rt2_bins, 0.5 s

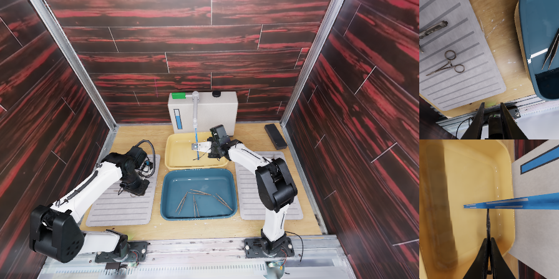R 442 -62 137, 57 39 -72, 80 -8 59, 7. L 208 241 131, -1 0 -100, -40 -92 0, 24. Camera -125 -57 894, 63 -1 -77, -3 -100 0

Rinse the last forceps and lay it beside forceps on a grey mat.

0 97 80 124 134 156 131 255 128 128 128 128 128 128 190
